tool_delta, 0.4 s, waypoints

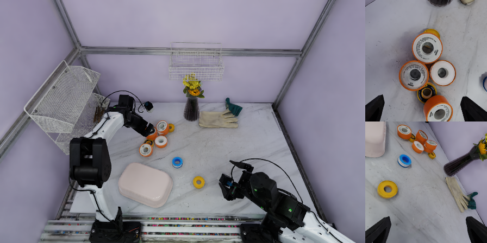R 183 704 320, -51 45 73, 42 -61 67, 95. L -185 737 593, 38 83 40, 76 -3 -65, 95. Camera 880, 0 76 65, 100 0 0

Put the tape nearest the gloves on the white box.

R424548454490470561501 L539503575485503522501
